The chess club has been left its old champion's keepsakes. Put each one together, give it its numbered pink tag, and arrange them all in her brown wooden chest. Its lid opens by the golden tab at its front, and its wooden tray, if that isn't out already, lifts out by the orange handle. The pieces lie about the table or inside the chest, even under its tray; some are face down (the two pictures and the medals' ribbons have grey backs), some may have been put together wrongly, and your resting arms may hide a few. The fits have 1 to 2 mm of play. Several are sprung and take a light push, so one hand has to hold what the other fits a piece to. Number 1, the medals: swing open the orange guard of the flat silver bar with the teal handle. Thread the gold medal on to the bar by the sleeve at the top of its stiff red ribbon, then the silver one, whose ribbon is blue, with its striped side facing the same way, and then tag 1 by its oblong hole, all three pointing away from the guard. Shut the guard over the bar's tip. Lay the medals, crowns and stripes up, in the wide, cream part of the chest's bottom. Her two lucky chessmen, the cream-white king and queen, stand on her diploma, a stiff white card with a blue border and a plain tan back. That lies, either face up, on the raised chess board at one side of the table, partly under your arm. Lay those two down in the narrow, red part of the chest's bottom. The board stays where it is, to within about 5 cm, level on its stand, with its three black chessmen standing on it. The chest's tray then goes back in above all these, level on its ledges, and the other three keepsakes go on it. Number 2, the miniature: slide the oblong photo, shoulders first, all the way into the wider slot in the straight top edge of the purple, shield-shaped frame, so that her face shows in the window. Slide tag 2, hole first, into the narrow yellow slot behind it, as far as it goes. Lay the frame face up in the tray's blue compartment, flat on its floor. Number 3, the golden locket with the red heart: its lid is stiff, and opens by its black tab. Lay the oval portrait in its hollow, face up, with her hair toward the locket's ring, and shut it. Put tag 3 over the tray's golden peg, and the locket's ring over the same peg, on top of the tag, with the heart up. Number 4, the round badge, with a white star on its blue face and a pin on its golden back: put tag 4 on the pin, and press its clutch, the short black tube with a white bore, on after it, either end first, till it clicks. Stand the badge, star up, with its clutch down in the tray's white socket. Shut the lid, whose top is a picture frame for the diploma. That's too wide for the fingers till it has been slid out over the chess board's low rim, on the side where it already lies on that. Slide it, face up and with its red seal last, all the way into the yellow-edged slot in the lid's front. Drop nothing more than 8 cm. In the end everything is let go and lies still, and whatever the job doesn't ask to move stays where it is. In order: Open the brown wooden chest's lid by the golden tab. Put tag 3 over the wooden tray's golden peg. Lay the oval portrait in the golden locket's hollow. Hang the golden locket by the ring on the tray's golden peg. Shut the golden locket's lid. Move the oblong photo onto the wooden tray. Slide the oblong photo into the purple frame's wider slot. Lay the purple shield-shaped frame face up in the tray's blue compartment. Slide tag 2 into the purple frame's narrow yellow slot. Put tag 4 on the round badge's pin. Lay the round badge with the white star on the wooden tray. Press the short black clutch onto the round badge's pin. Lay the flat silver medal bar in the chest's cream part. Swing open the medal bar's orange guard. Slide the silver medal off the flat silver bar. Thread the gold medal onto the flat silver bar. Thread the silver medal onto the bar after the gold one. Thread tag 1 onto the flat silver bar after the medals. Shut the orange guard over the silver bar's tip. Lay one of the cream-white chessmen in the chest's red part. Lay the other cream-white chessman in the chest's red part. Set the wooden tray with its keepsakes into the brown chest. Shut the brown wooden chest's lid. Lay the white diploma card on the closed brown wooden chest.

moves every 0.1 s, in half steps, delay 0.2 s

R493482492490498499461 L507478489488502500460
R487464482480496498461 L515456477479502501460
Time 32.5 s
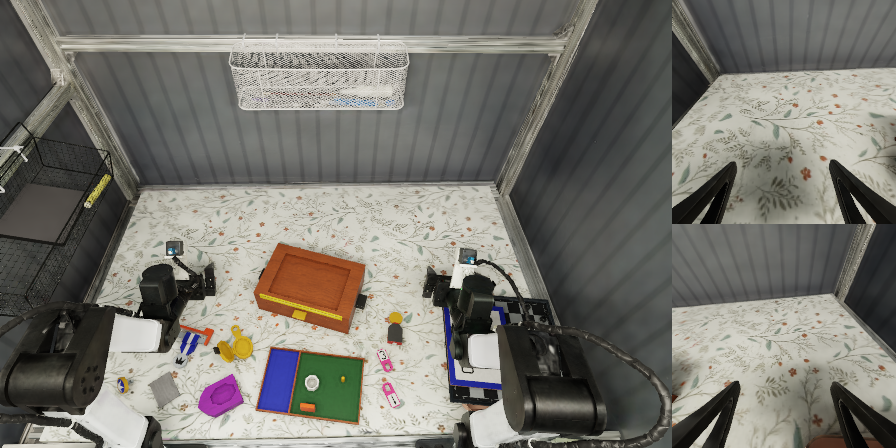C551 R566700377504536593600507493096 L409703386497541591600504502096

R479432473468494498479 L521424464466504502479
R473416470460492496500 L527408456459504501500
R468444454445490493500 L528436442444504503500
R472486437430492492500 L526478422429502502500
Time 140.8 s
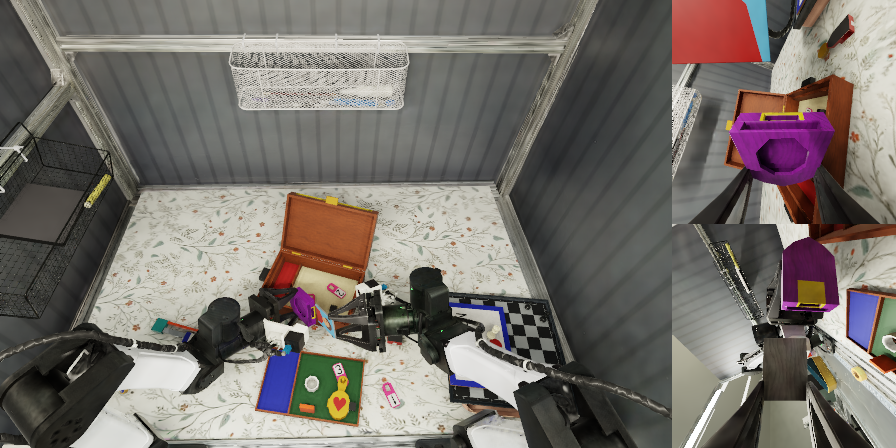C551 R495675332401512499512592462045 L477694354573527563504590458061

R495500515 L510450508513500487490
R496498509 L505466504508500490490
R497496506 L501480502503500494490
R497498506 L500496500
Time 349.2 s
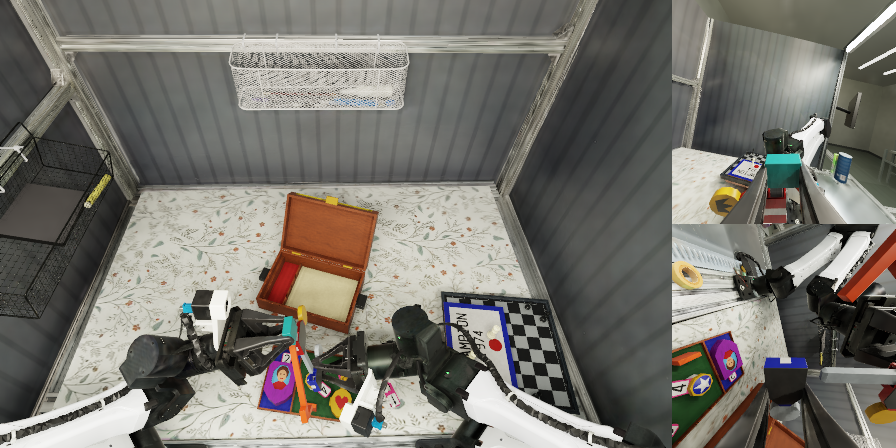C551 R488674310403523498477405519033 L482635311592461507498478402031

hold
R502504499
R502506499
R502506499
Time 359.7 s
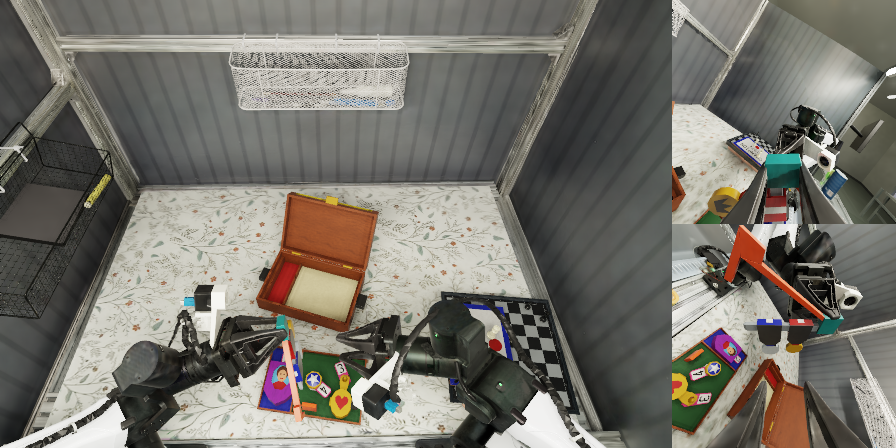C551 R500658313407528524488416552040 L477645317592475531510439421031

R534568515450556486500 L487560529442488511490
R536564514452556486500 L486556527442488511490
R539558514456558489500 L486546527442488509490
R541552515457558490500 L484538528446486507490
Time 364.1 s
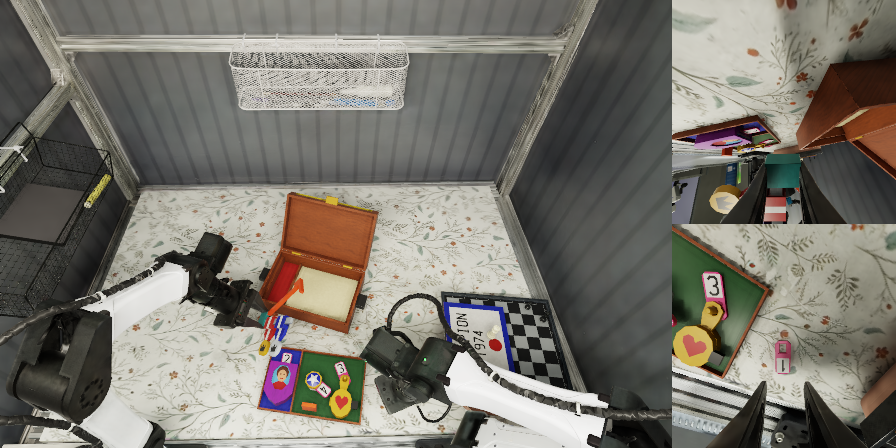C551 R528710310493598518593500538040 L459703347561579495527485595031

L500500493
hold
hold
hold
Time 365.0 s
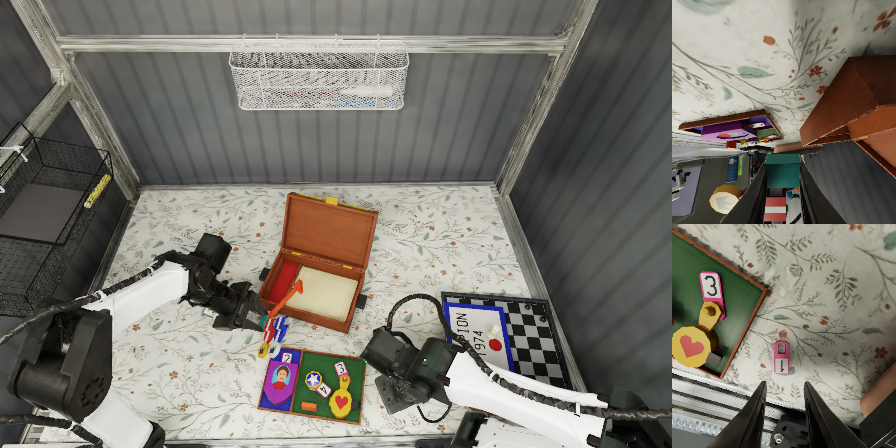C551 R529712310494598518593499538040 L459702345562578492527488596031

R486526504503502505500
R485526502503502505500
R488520503503502505500
R487516505503502505500
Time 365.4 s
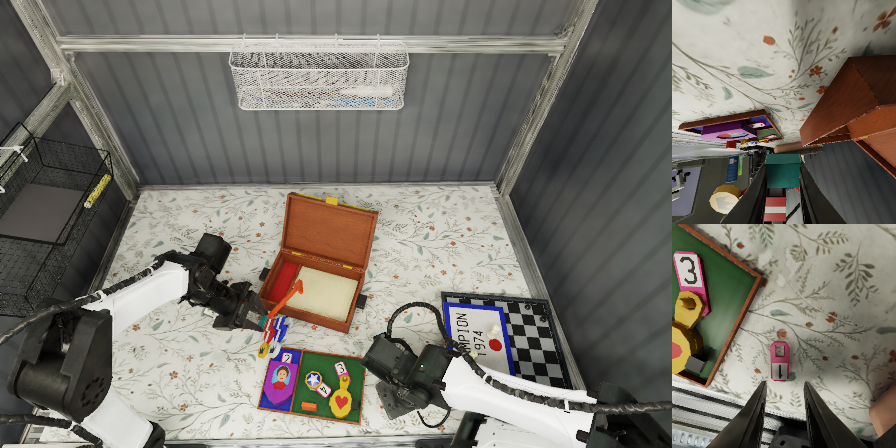C551 R530716309494598517592498538040 L459702345562578492527488596031

R487516505503502505500
R489516504
R490518503
R490518503
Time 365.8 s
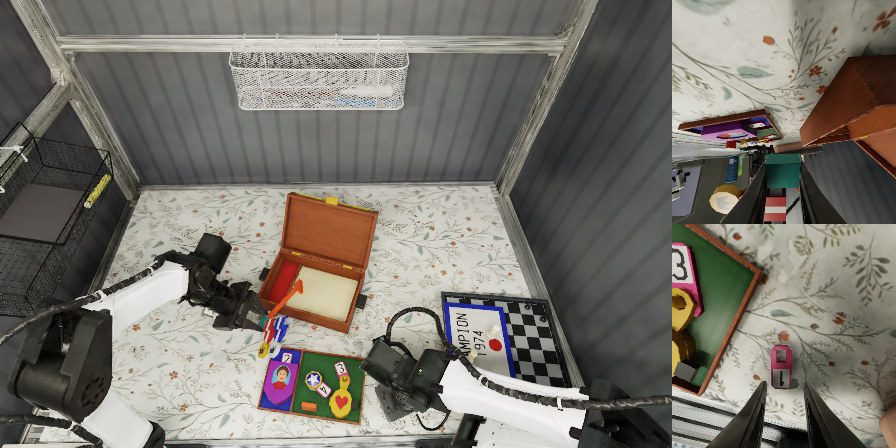C551 R529719309493598518592499538040 L459702345563578492527488596031

R490516503
R490510503
R490504506
R490504506
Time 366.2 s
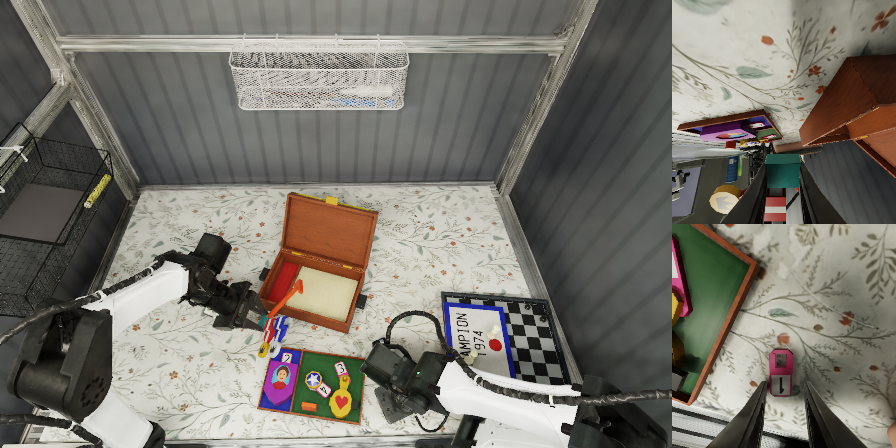C551 R529721309493598518592499538040 L459702345563578492527488595031

R489504504
R489504504
R490504506
R490504506
R490504506
R489504504502502503460
R489504504502502503460
R492504502501502502480
R492504502501502502480
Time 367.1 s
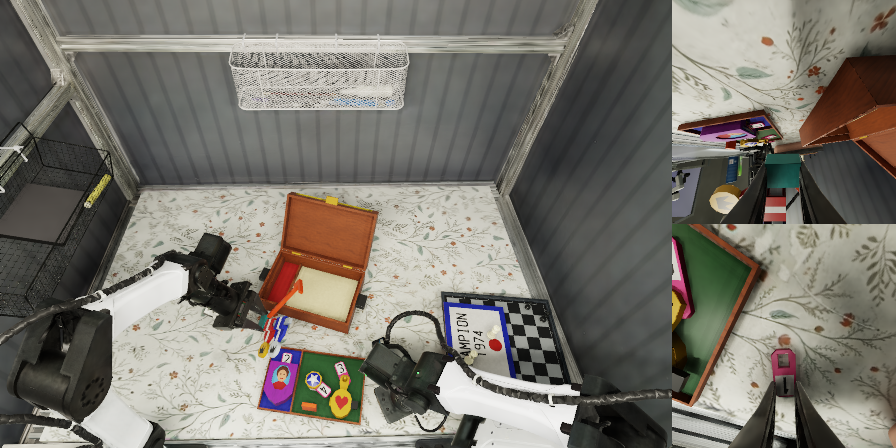C551 R529721309493598519592499538021 L459702345562578492527488595031

R492504502499502503480
R492504502
R492504502
R492504502
R492504502
R492504502
R492504502
R492504502
R492504502
R492488502
R491470501
R478444506501506509490
R462420511500512516490
R465434511500512516490
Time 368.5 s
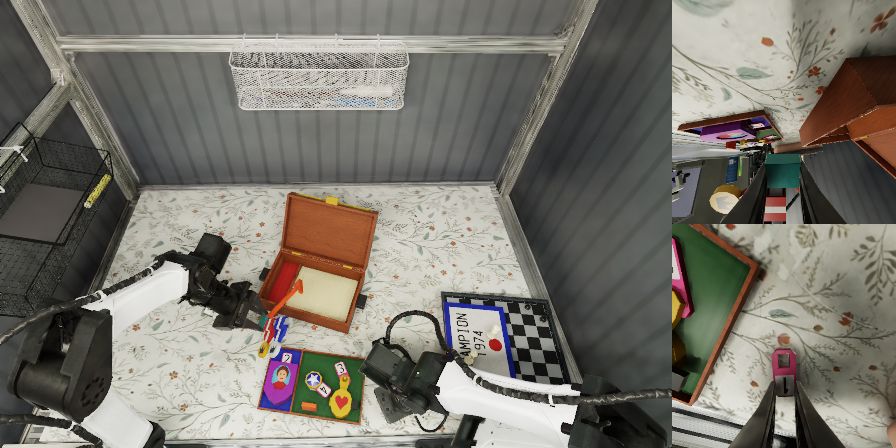C551 R529719309493598519593499538021 L459702345562578492527488595031

R458442508497516518490
R452448505494520522490
R442442509495522524490
R429434514497524530490
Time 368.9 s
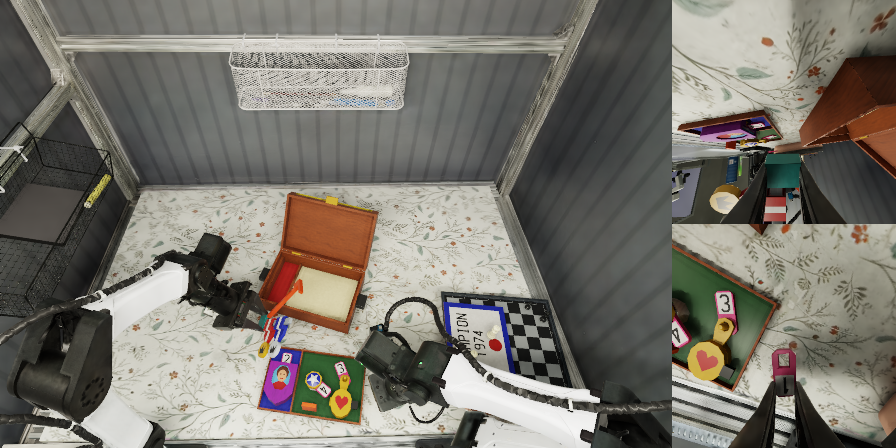C551 R523710312487597522595506531021 L459702345562578492527488595031

R426434516495526531490
R431438513495524531490
R428436515496526533490
R422432518497526534490
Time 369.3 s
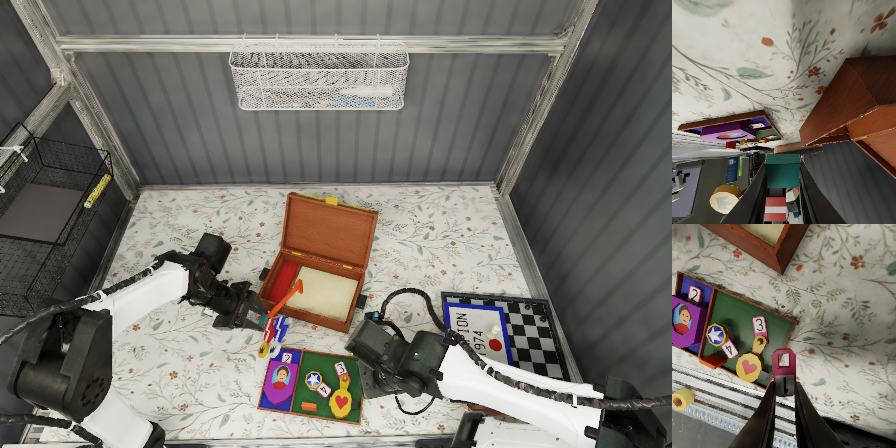C551 R514701316478594525596517520021 L459702345562578492527488595031

R422432518497526534490
R417428521499526538490
R415426522500526539490
R418428523499524538490
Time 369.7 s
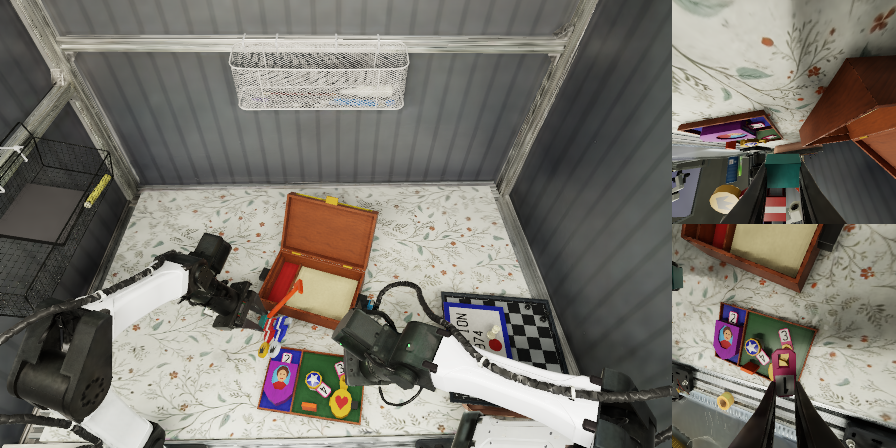C551 R505693318470591528595529508021 L459702345562578492527488595031

R416424527500526539490
R415420529501528541490
R419422527502526538490
R420420529504526537490
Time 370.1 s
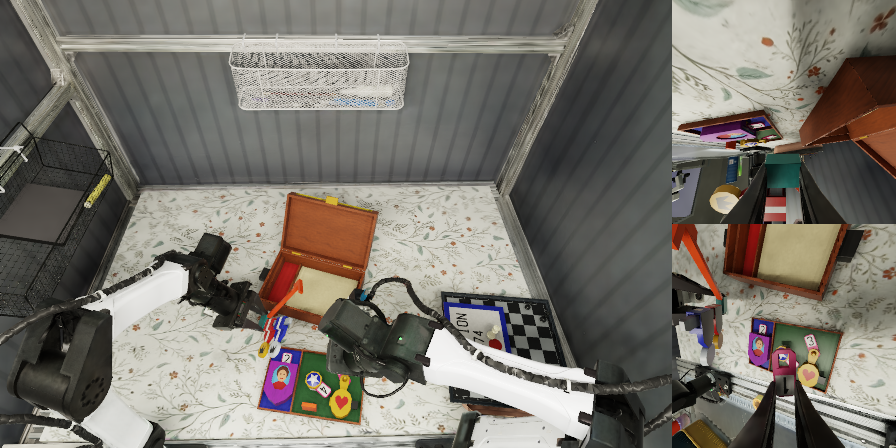C551 R496685321461587531591542496021 L459702345562578492527488595031

R425424530505526536490
R431428529506524534490
R439434527506520529490
R452444521505516525490
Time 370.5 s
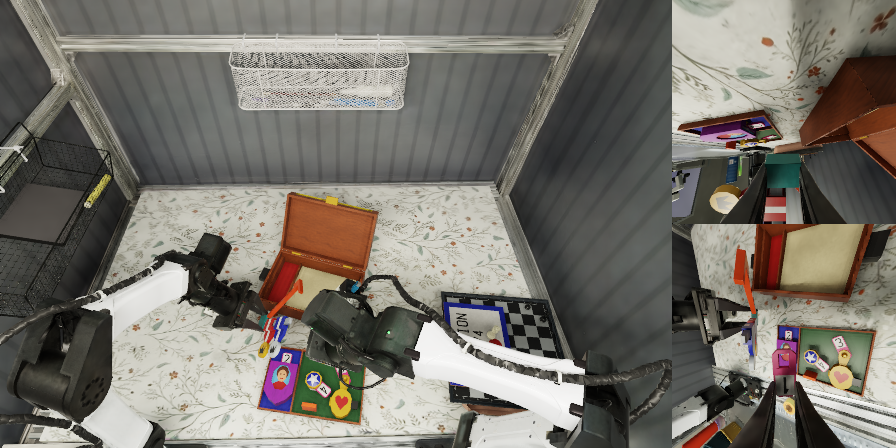C551 R487678324454581536584553486021 L459702345562578492527488595031

R457462518505510520490
R464478517505506516490
R464486517505504513490
R465488516505502513490
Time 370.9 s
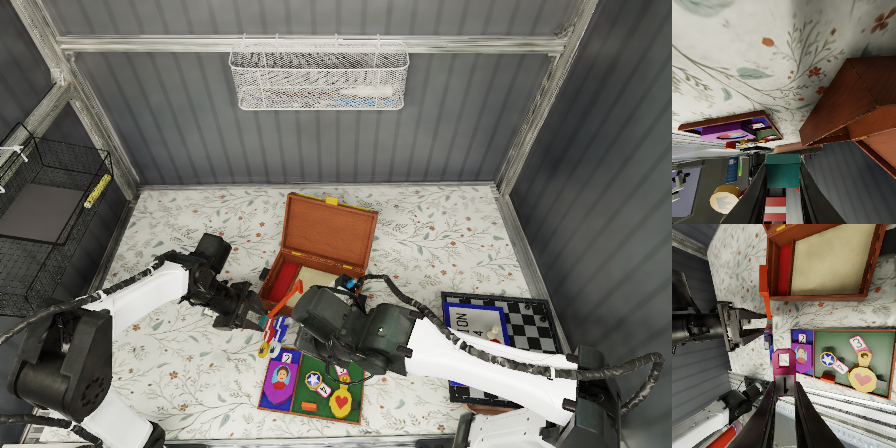C551 R483675326453579539580557482021 L459702345562578492527488595031

R467488515505502513490
R468490512504500511490
R469496511505500509490
R472498512505500509490
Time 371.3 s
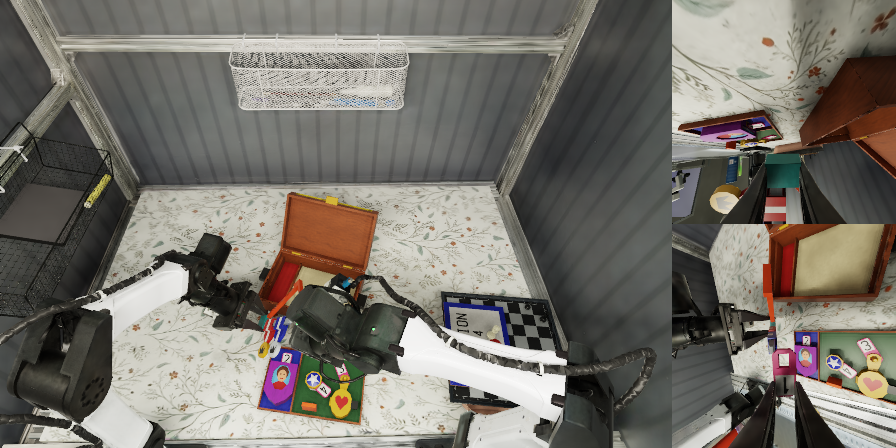C551 R480676327452578540579559481021 L459702345562578492527488595031

R476494510505500509490
R481490507505500509490
R482488506505500509490
R484490505504500507490
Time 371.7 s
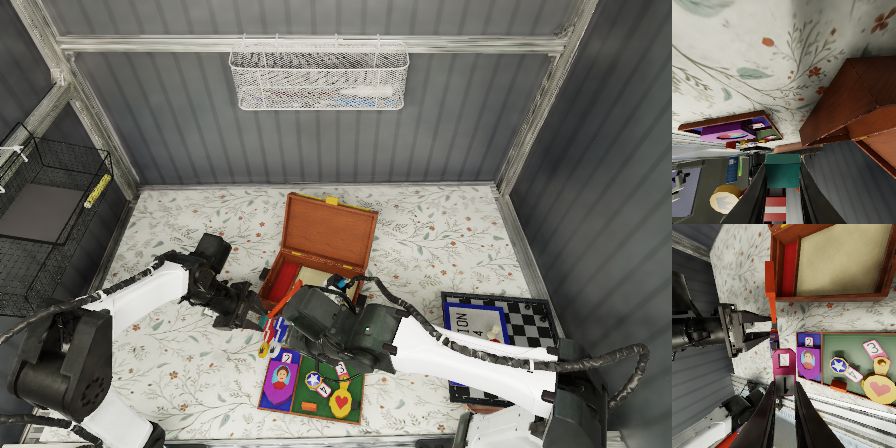C551 R479677328451578540579559482021 L459702345562578492527488595031

R484490505504500507490
R484490505504500507490
R486492504501500506490
R490494503
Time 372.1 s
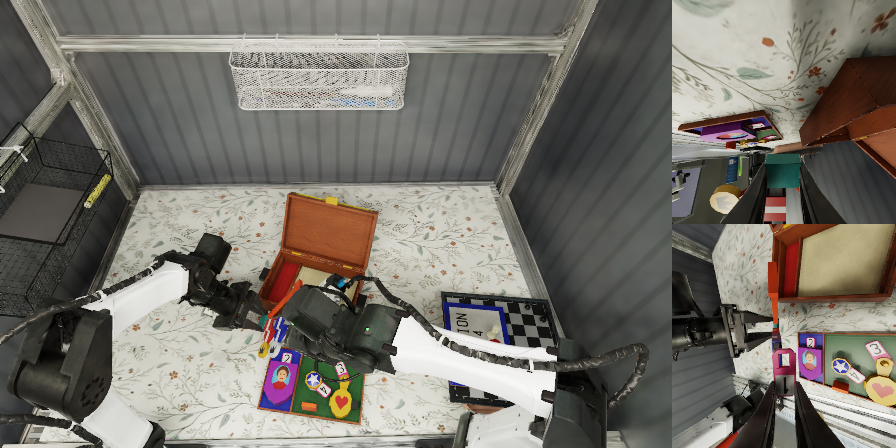C551 R478677328450576541578560482021 L459702345562578492527488595031

R495496503
R498496501
R498496501
hold
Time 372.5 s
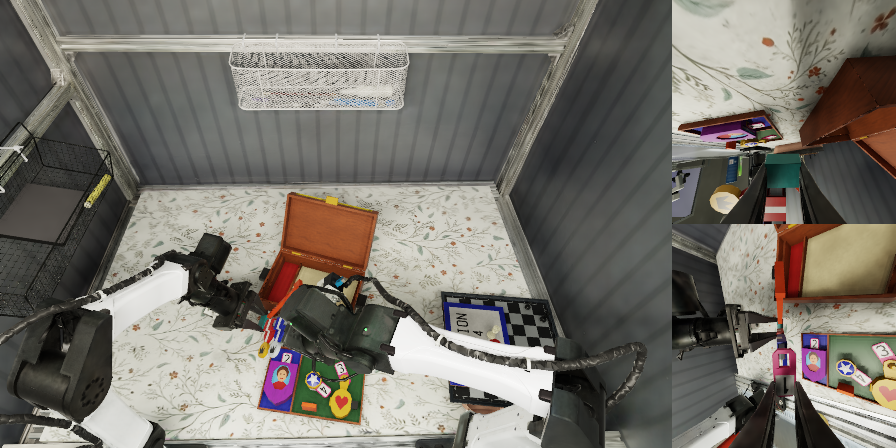C551 R477677328449576541577561483021 L459702345562578492527488595031

hold
hold
hold
hold
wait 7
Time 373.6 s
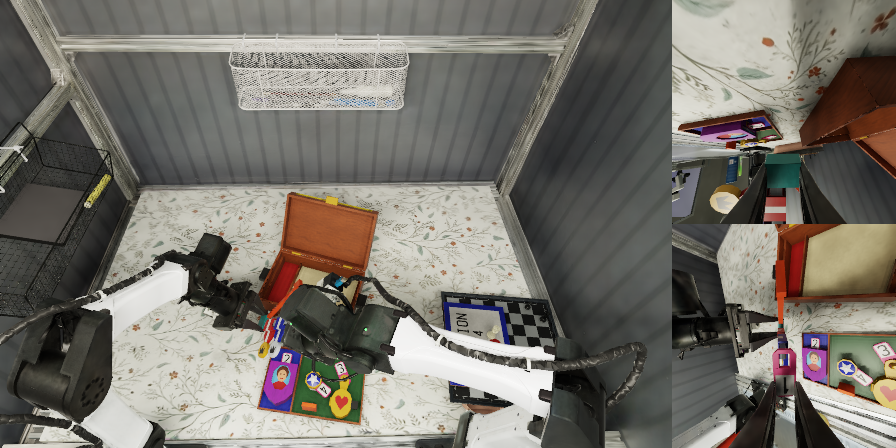C551 R477676328449575541577562483021 L459702345562578492527488595031

hold
R498502501503500505490
R494508501505500509490
R492512502504500507490
R495518503
R498512504
R501512502
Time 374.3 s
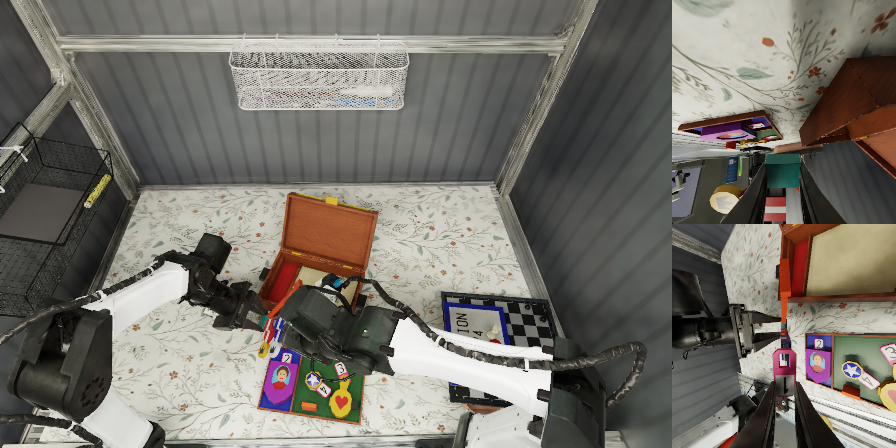C551 R475676329446573542575564483021 L459702345562578492527488595031

R503516498
R505518497
R506518499
R506518499
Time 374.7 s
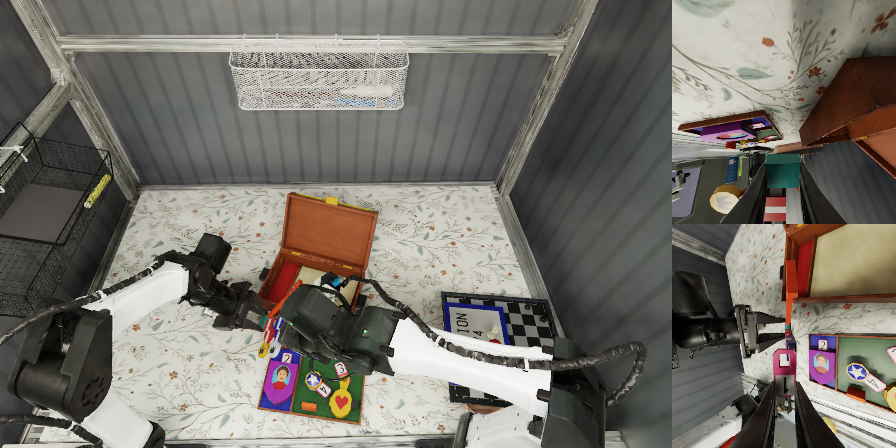C551 R475676329445572542574565484021 L459702345562578492527488595031

R506516499
R503508501
hold
hold
